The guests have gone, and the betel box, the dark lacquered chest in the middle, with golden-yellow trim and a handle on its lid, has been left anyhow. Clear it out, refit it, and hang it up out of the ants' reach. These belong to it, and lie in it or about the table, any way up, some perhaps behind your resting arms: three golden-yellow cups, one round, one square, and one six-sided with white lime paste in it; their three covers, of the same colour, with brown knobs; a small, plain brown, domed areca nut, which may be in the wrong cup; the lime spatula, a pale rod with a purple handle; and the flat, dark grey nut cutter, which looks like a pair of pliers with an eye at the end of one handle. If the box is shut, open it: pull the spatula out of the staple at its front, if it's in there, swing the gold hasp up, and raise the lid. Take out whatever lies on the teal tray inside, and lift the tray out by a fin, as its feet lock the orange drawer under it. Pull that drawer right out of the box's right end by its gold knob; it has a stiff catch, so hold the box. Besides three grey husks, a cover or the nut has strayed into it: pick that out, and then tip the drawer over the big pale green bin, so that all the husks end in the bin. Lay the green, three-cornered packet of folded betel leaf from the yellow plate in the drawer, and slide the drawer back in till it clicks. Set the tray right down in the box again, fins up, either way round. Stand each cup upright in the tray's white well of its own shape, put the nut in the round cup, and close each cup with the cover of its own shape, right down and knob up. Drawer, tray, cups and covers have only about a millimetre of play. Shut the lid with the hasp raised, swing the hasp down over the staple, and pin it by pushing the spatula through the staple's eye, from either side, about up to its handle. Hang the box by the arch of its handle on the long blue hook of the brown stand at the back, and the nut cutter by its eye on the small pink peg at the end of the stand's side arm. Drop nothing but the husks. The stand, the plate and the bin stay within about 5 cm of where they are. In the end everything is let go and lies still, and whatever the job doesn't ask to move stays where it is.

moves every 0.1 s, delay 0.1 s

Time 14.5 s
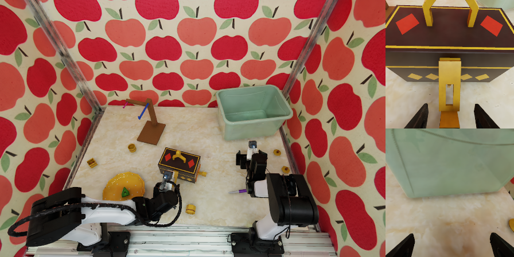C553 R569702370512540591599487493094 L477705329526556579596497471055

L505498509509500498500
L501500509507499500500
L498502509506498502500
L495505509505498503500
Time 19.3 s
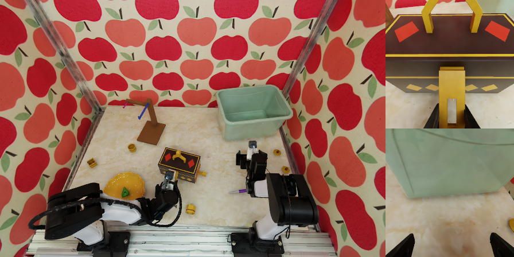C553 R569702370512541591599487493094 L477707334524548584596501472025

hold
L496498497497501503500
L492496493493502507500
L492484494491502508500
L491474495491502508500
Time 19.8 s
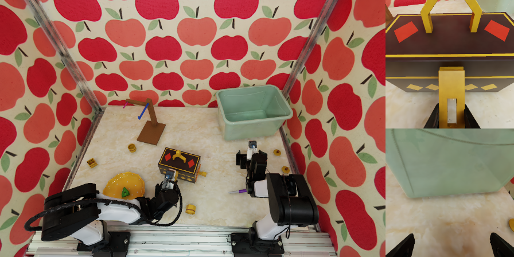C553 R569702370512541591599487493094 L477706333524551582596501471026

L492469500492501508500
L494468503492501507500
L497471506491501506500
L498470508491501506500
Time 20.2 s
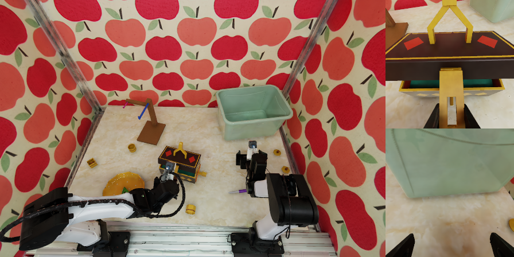C553 R569702370512541591599487493094 L478693335523558578596502470026

L500469512491502505500
L502468515491502504500
L504470518492503503500
L505474520491503504500
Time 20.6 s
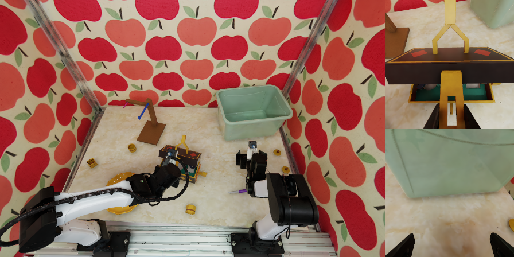C553 R569702370512541591599487493094 L479683341522564574596500471026

L507481523491503505500
L508481526492502504500
L509482529494502503500
L510481531496502502500
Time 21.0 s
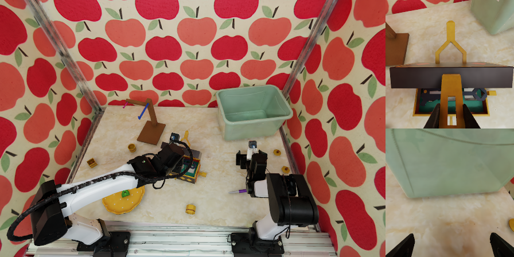C553 R569702370512541591599487493094 L483675351520571568596500471026

L510483532
L509486530499501500500
L507489523
L506491519
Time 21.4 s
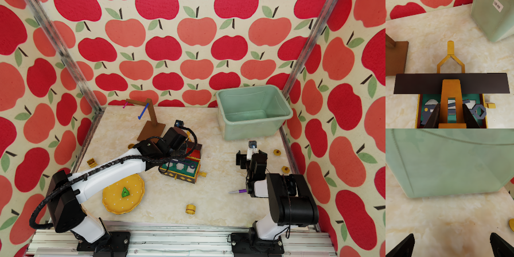C553 R569702370512541591599487493094 L485672360520573565596500470026

L506491519
L505491515
L505490516503500499500
L504489515503500498500
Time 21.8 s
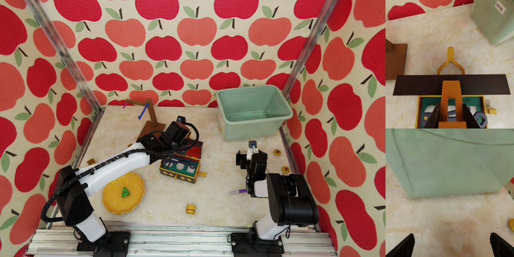C553 R569702370512541591599487493094 L487672364519575564595501470026

L504488516504499498500
L504488516504499498500
L503487514505499498500
L504486515505499497500
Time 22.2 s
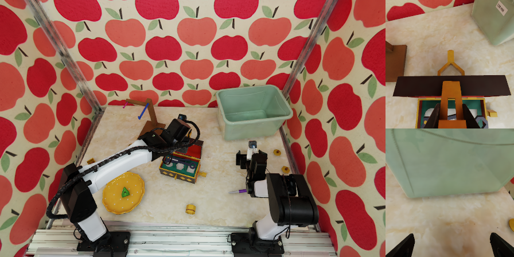C553 R569702370512541591599487493094 L487672366519575563595501470026

L504485516506498497500
L504485517506498497500
L503485515506498497500
L503485513506498496500
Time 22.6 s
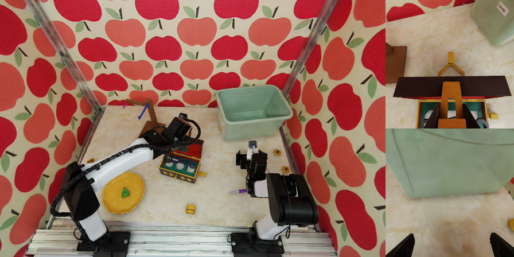C553 R569702370512541591599487493094 L488672368519576563595502470026

L503485512506498496500
L503485512506498496500
L503485512506498496500
L502486511506498496500
L502488510505498497500
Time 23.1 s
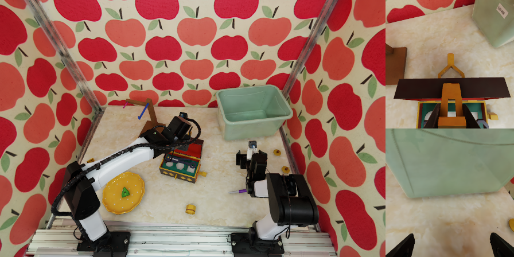C553 R569702370512541591599487493094 L488671369519575564595501470026

L501494506503499498500
L500496503
L500496503
L500496502
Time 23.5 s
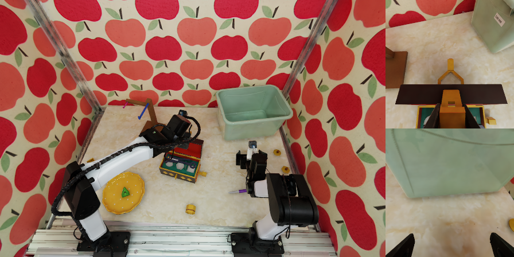C553 R569702370512541591599487493094 L488669370520573566596500471026

L500497502
L500497502
L500497502
L500497502
L500497501
L500498501
L500498500
L501498500
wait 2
L500499499500500500524
L500499499500500500524
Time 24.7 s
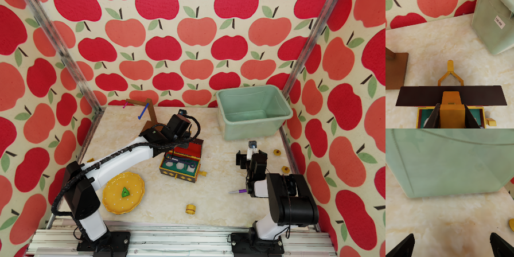C553 R569702370512541591599487493094 L489668371520571567596499472031

L499503496498501502514
L495513490495501504500
L491512482493501506500
L488510476491501507500
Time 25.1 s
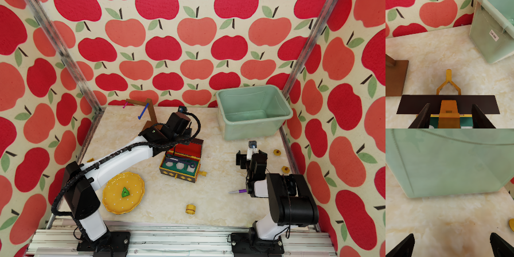C553 R569702370512541591599487493094 L490665373522567571596498472049

L487500466491503506500
L488490459491505504500
L493498456489511504500
L496514456487515504500
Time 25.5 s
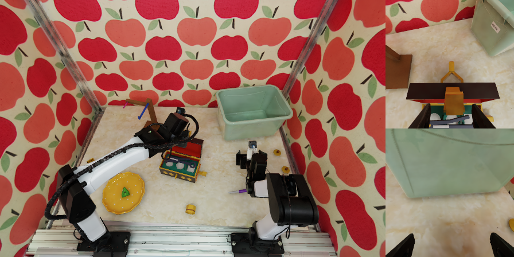C553 R569702370512541591599487493094 L487660366522570568595499470049

L496537458483517506500
L495556457480518509500
L496560458480518510500
L494555460481517509491
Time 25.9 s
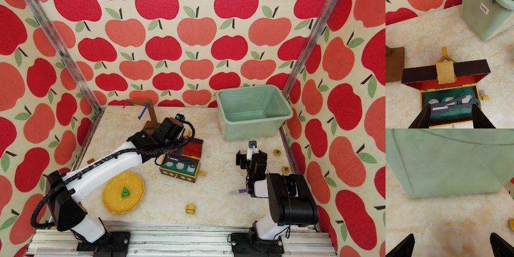C553 R569702370512541591599487493094 L486667359527577558591499459049

L493546463484515507491
L493538466485513506494
L494533469487511505500
L495528473488509504500
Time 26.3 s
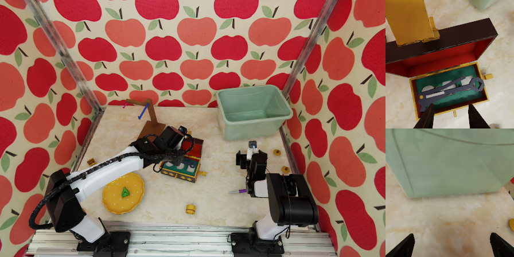C553 R569702370512541591599487493094 L484678351528584546586500448041

L495524476490507504500
L494521479491505504500
L493520480492504504500
L491521481491504504500
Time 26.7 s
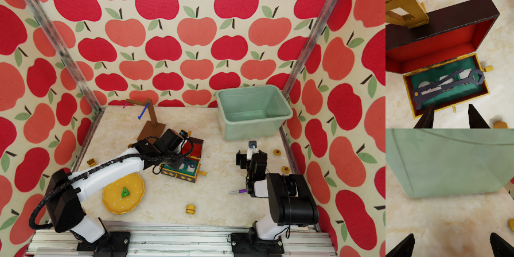C553 R569702370512541591599487493094 L484683349527587541583500445041

L491521481491504504500
L492520481492504504500
L492521481492504505500
L492519482492503504500
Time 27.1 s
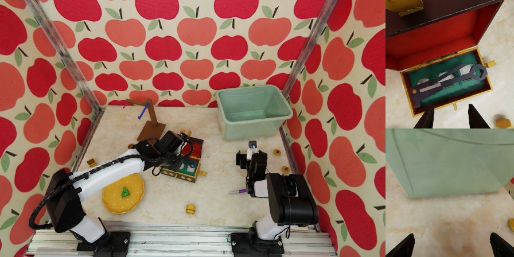C553 R569702370512541591599487493094 L483685347526588539582501443041

L493516483493503503500
L494515484493502503500
L495514484493502503500
L495512485493502502500
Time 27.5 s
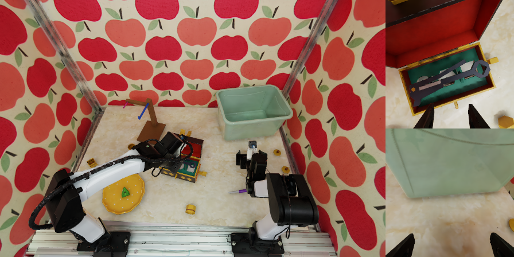C553 R569702370512541591599487493094 L482686347525589538582502442041

L495512486493502502500
L495511487494502502500
L496508489495501502500
L497504493497501502500
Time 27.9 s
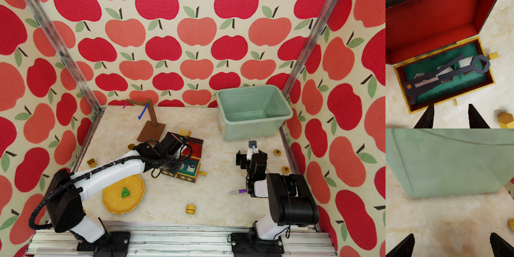C553 R569702370512541591599487493094 L481689345525590535581500442041

L498501496
L498500499
hold
hold
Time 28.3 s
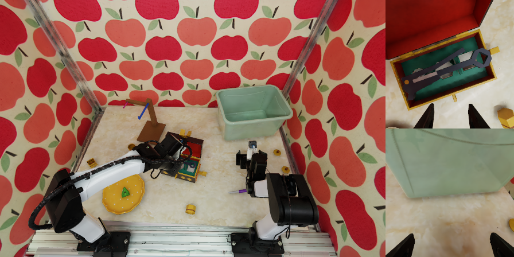C553 R569702370512541591599487493094 L480689343524592533581500441041

hold
hold
L503501499499506502521
L505502497498512504521
L510501500497518506512
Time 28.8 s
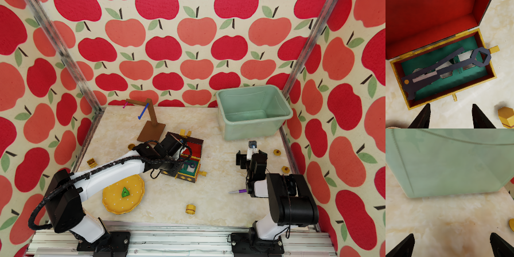C553 R569702370512541591599487493094 L480690342524592531579501438060

L515499504497523507500
L518502506497526508500
L516507503497528508500
L512511500495529508500
